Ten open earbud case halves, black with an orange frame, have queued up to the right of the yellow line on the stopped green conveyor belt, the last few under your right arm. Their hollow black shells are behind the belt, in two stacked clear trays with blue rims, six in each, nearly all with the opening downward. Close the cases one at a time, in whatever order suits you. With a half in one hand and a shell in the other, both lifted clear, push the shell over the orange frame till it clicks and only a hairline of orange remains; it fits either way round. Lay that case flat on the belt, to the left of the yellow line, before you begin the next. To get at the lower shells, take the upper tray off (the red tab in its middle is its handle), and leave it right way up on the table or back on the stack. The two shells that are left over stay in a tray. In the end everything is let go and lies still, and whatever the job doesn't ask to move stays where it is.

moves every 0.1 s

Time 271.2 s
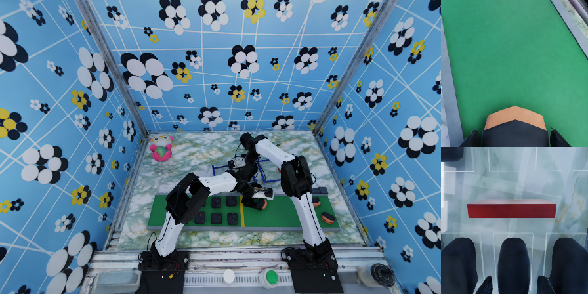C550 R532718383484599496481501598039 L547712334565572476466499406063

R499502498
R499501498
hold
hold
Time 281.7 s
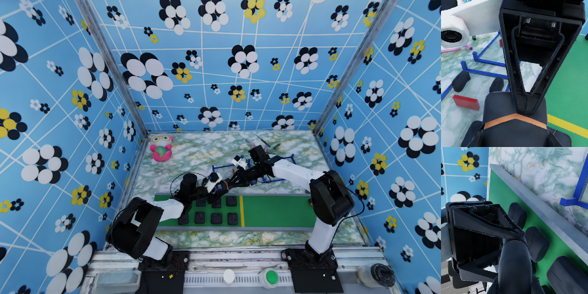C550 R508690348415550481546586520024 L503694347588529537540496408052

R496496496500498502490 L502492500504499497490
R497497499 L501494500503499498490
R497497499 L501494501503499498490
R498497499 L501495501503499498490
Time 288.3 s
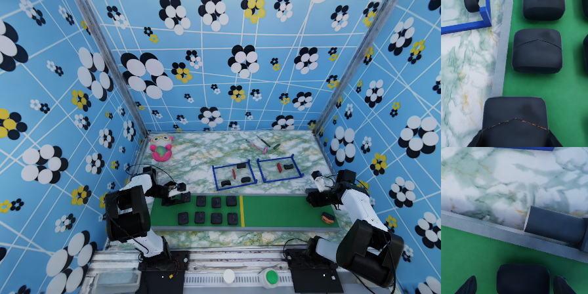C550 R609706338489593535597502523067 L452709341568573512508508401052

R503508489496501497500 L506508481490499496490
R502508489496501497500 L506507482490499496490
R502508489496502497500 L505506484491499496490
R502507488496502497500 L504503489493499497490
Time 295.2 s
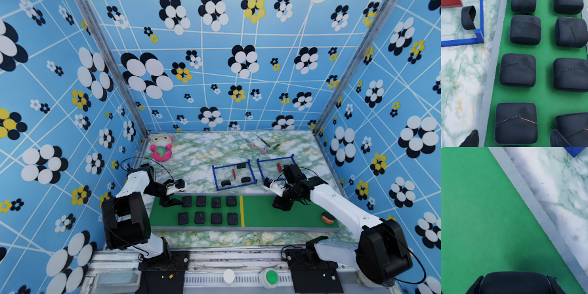C550 R561705333472595514556504583052 L454699337570571506509499400063

R462499508505487500490
R460501508505487500490
R465500509505489500490
R465502510505489500490
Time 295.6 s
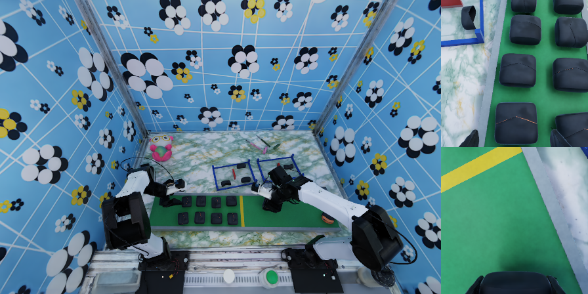C550 R550708332470595509541504591052 L454699337570571506509499400063

R465503511505489500490
R474506510505492500490
R484507511505496501490
R494505511505499501490
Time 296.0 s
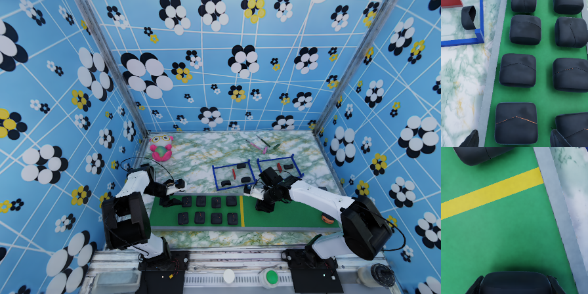C550 R543711333469595508534503594052 L454699337570571506509499400063

R497506508504500500490
R499506504 L505500500500501500500
R500504503 L511499501500503500500
R500502504502500499517 L520499501499505500500
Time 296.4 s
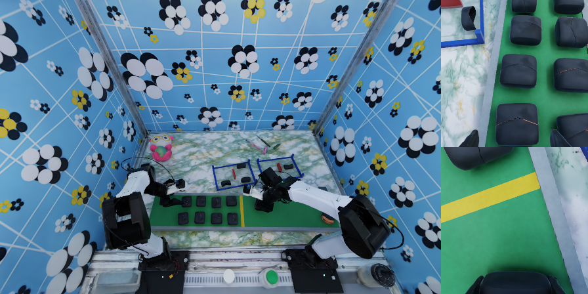C550 R542712334468594509534502594054 L455699337570571505507500400063

R500501503502500499517 L526498501499506500500
R500496502501500499513 L532497502499506500500
R501490502 L535495504499506499500
R501475502 L540494505500507499500
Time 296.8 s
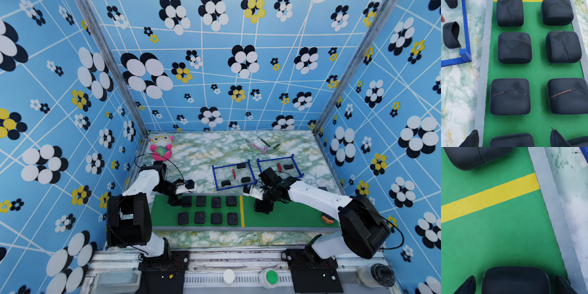C550 R542712334468594509534502594068 L465699336569572496497497400063

R500460503 L543493507500507499500
R500463504 L531493509501503499500
R499466508502498499500 L532493510501503498500
R501473510499496498500 L536495509500503498500
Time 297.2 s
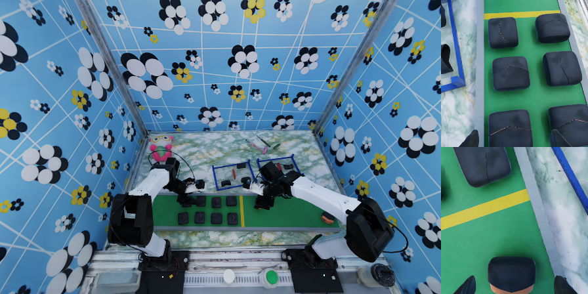C550 R541702336468594510532501595068 L475698336568572491490497401063

R500477511499496498500 L534494509500503498500
R498483518498494499470 L539495508500504498500
R497488520496492499470 L541496509500503498500
R495490521496492500485 L539496509500503498500
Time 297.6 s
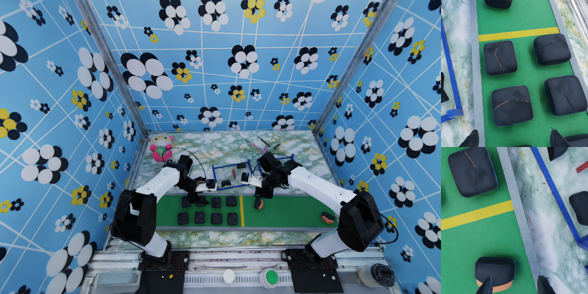C550 R540698343468595508528502596039 L487698336568572485483496402063

R493491525496490501500 L542497508500504498500
R492493527496489502500 L543497509501503499500
R492494528496489502500 L542497508501503499500
R492498530496488503500 L545498507501503499500
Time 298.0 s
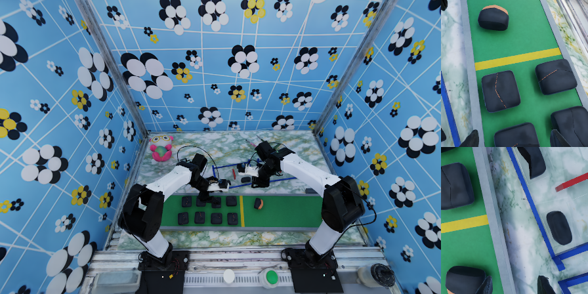C550 R537697354467594503519504598039 L499698336567572480477495403063

R491500531496486503500 L546499508502503499500
R491501531496487503500 L545500508502502499500
R492504532496486504500 L547501507502502498500
R493505530496486505500 L547501507503502498500
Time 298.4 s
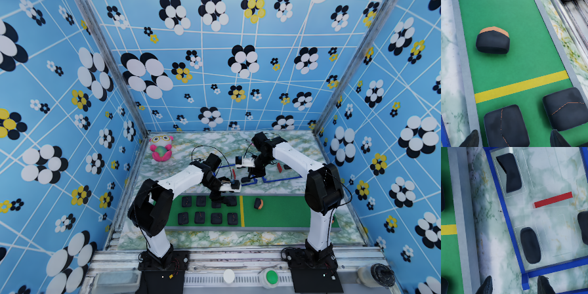C550 R534699368464593497508506600039 L512699335565572477472494404063

R493506531497486505500 L549501508503502498500
R493509530498486506500 L551502507503502498500
R492511529498486506500 L552502507503501498500
R493511527498487507500 L549503506503501498500
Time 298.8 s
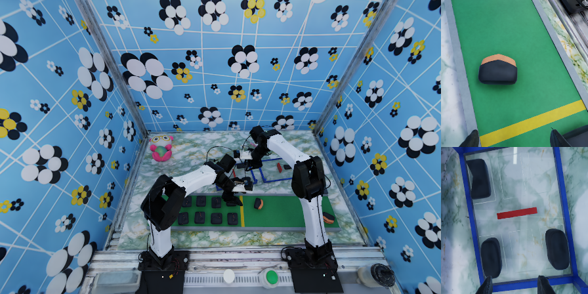C550 R531704382460591494495504600039 L525701335564572474468494405063

R495507516497490505500 L538501506503500497500
R497506509498492505500 L533501506504500497500
R497503506498493505500 L530501506504500497500
R497503508499494505500 L531501506504500497500
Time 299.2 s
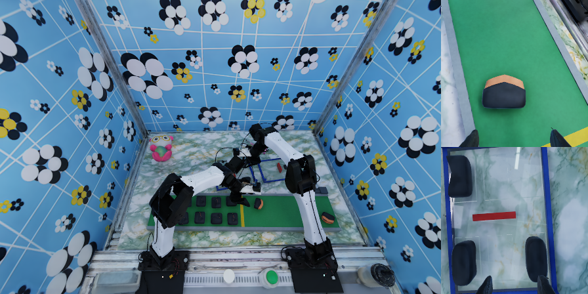C550 R530707388457590492487502599039 L533702334564572474467495406063

R498505508499495504500 L529501505503500497500
R499505504498496503500 L526500505503500497500
R498503502497496503500 L523499506503500497500
R498502502497497503500 L522498506504500497500
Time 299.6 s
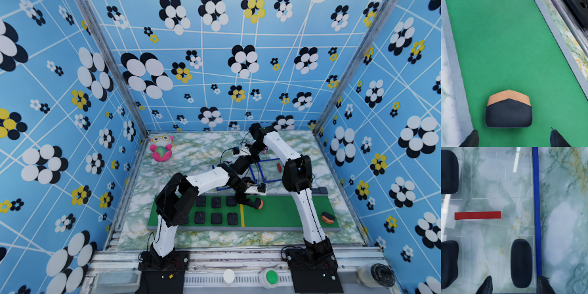C550 R529709392455589493483499598039 L538704334564572473466495406063

R499502501497497503500 L521498505504500497500
R500503500497498503500 L521499504503500497500
R500502500497498503500 L521499504503500496500
R500501498497498502500 L518499505503500496500
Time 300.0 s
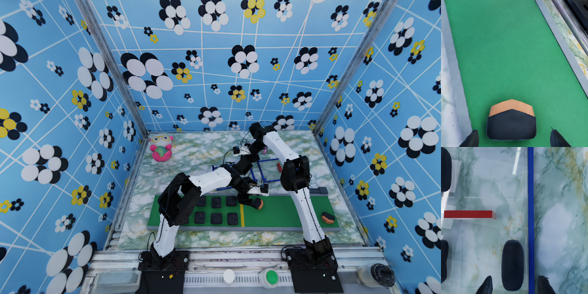C550 R529710394453588492481498598039 L540704334564572473466495406063

R499500496497499502500 L515497505503500496500
R500499494496499501500 L514496505503500497500
R500499494496500501500 L513496505503501497500
R500499494496500501500 L513497505503501497500
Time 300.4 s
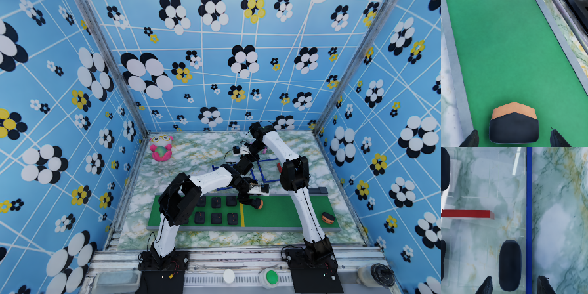C550 R529710395453588492480498598039 L541704335564572474466496406063

R500499494496500501500 L512498504503501497500
R500499495496500501500 L509499502502500498500
R500500497 L506498502
R501500498 L504497503
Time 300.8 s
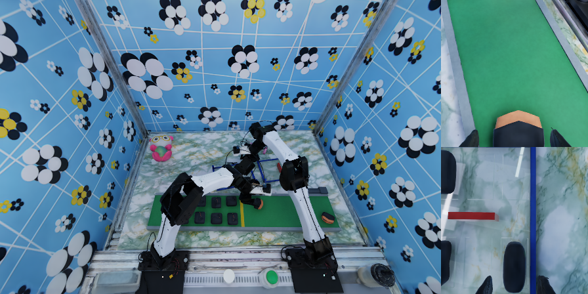C550 R529710394452587490480500598039 L543704335565572474466498406063

R501500498 L502498503
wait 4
R500500501 L497501498
R501500502501501500500 L495501496
R502501502 L493501494
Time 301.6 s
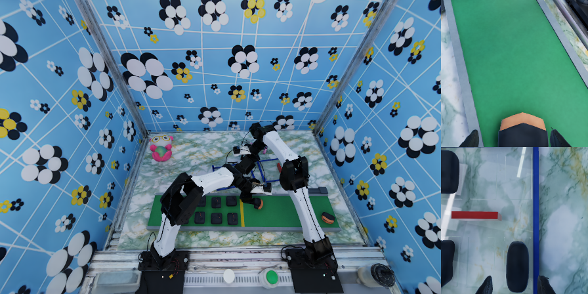C550 R529710393452587489480502598039 L544704335566571475466499406063

R502501502501502500500 L492501494
R502500502 L492500494
R501497502 L495496496
R500494503 L496495496
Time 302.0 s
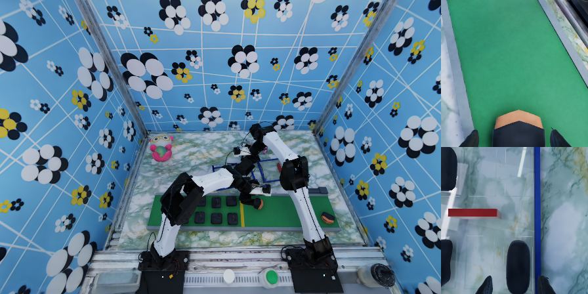C550 R530712393452587488480503598039 L543705335565572475466498406063

R500494503 L496495497
R500493502 L495495497
R501493501 L496494497
R501493501 L498493498
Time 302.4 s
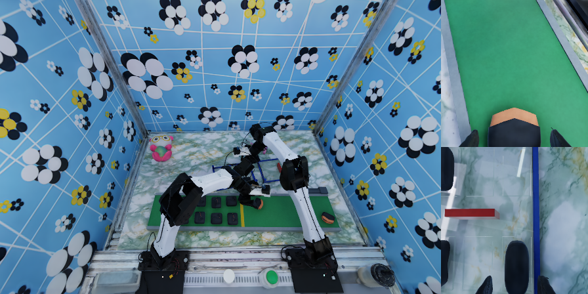C550 R530713393452587488481503598039 L542705334565572475466498406063

R501492501 L499494499
R500491502 L500498500
R500493502
R500496501 L500502499
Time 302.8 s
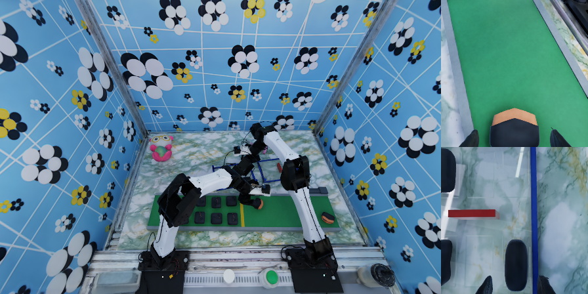C550 R530711393452587490481501598039 L542703334566571475466499406063

hold
L499502500
L499502500
hold
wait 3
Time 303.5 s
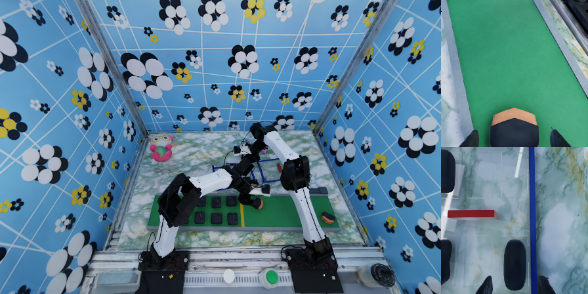C550 R530710394451587490481501598039 L542704334566571475466499406063

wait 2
R500508499 L500508500
R500513499 L500513500
R501514499 L500513500
R500515500 L501514501
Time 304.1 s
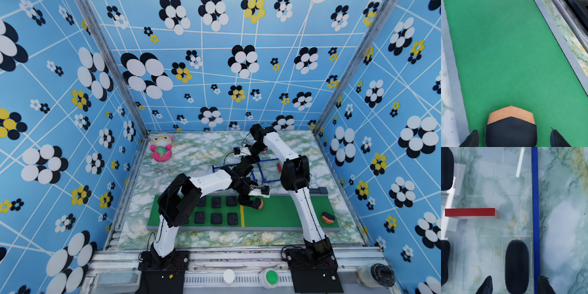C550 R530713393452587489481502598039 L542705333565571475466498406063

R500513502 L502515502
R500513501 L502517502
R500513500 L502517502
R500512500 L502518501
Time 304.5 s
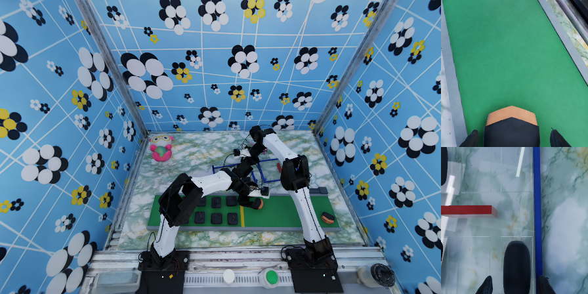C550 R530716393452587489481502598039 L542708333566571475466499406063

R500511501 L502517501
R500509501 L502515501
R500507500 L502513502
R500506500 L501512502
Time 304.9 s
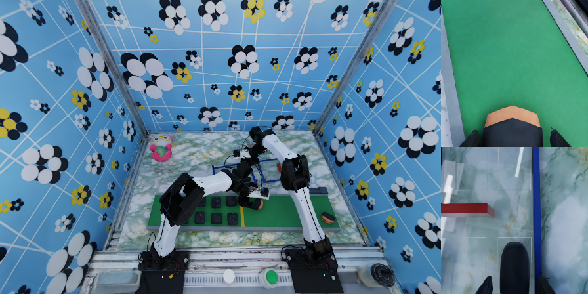C550 R530718394452587490481501598039 L542710333566571476466499406063

R500505499 L501511501
R500504499 L501510500
R500503499 L501510500
R500503499 L500510501
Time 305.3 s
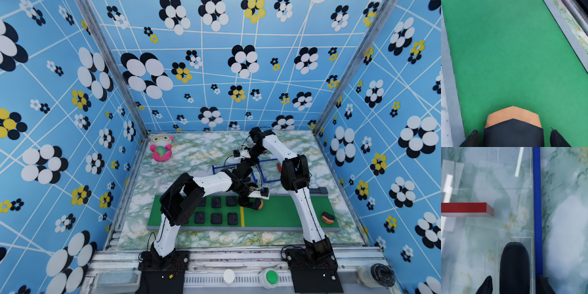C550 R530718394452587490481501598039 L542710334566571476466499406063

R500502499 L500510501
L500508500
L501504500
hold
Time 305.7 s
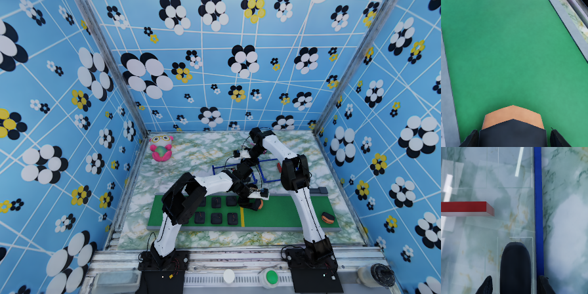C550 R530719394452587490481501598039 L542712334565571475466498406063

hold
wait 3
R500500500500500500473 L500500500501501500475
R500501500500500500473 L500499500501501500475
R500501500500500500486 L500499500501501500486
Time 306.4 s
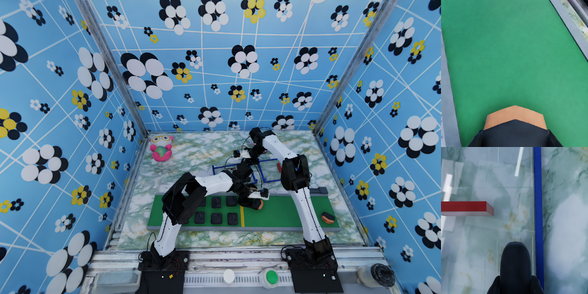C550 R530719394452587490481501598024 L542712334565572475466498406052

R500500500500500500489 L500499500500500500486
R500500500500500500489 L500499500500500500486
R500500500500500500489
R500494500 L500494500
R500489500 L500488500
R500480500 L500479500
R500471501 L501470501
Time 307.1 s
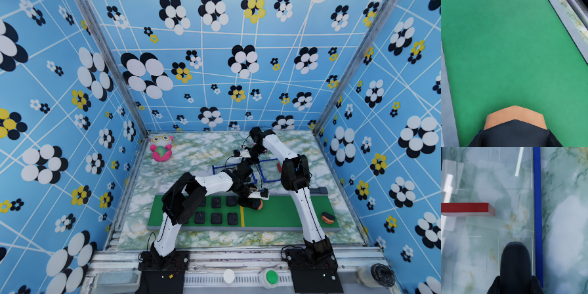C550 R530716394452587491481500598024 L542712333564572474466497406052

R499468496494506503490 L499464503501498498490
R499472490487511505490 L497460504502495497490
R498479481480516507490 L492460504502491497490
R495478478478518509490 L490462506502487496490
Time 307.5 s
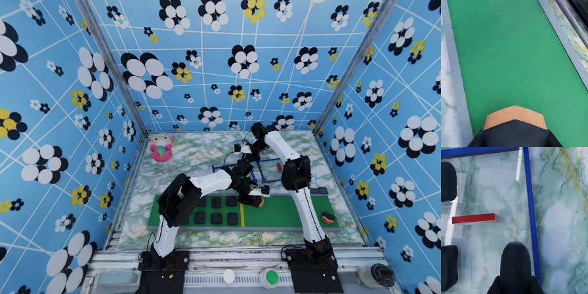C550 R530708392449585489491508599024 L541704334566572477469499405052

R492477476477519510490 L484470507501483496490
R488476474476519511490 L483477510501480496490
R486477473476519511490 L483479513502477495490
R485479472476519511490 L484478516504476493490
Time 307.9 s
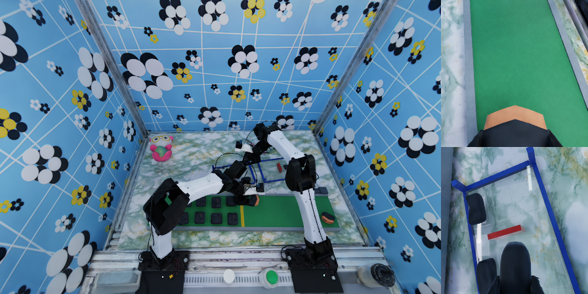C550 R529703385441579481508529595024 L535701334569572488485498401052

R483480472477519511490 L483478517505474491490
R482480474479519512490 L483478519505473489490
R481480475480519512490 L482479519506472488490
R478480474480519513490 L482479521507471487490
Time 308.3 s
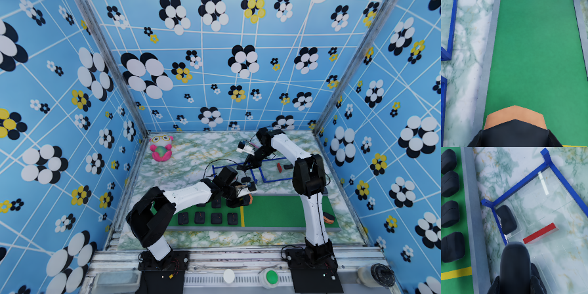C550 R527698375432570478525550583024 L527700334572569506508501400052

R476480474480518513490 L481479521507471486490
R476481473480517513490 L480478522508470485490
R477481473480517513490 L478478522508470484490
R478482473480517513490 L477478522509469483490
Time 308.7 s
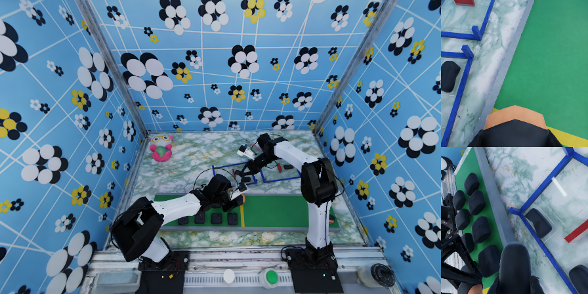C550 R523695363424561478535567565024 L519701336572564527533503406052

R479482475481515513490 L478478522509471482490
R481483480484513512490 L481478521509473483490
R483485485486511511490 L485476520509477484490
R486488493491507509490 L492474517508483486490
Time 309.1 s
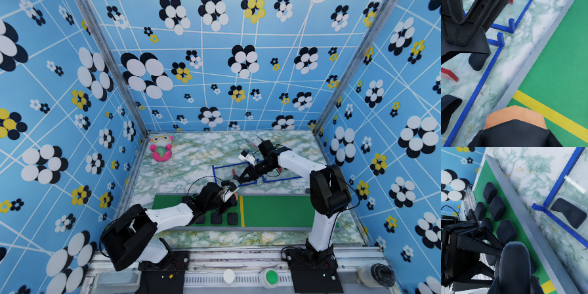C550 R521692355418553480539578548024 L511703338568558545554503416052

R487490495492505509490 L493474515508486486490
R488491495493503508490 L494476513508487487490
R490492491493503508490 L492479510507488488490
R490491491494502508490 L493479509507489489490
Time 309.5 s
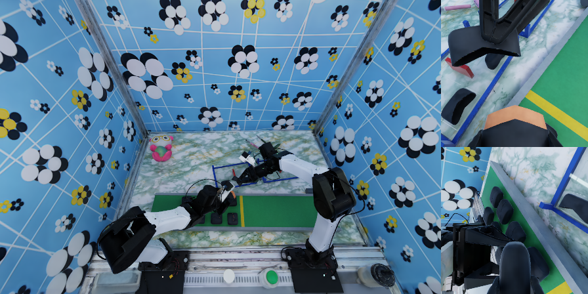C550 R520691352415549482540583539024 L508702340566553553562502422052

R490491492495501508490 L494478509507490489490
R490491493496501507490 L495478508507491489490
R490492493496501507490 L495480507506491490490
R491493494497500506490 L497480507506492490490
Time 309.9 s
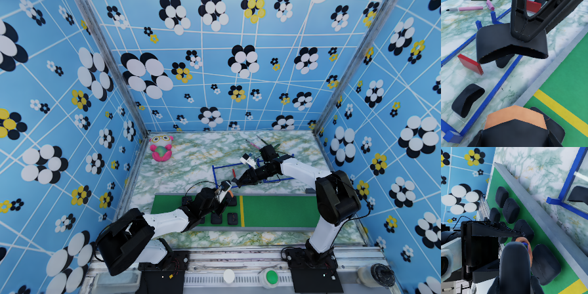C550 R519690350413547483539586533024 L506702340563551558567502426052

R492493498498499506490 L499479506506494491490
R493494500500498506490 L501479506506496492490
R493495500500498505490 L502480505505497492490
R494496499500498505490 L502481505505497493490
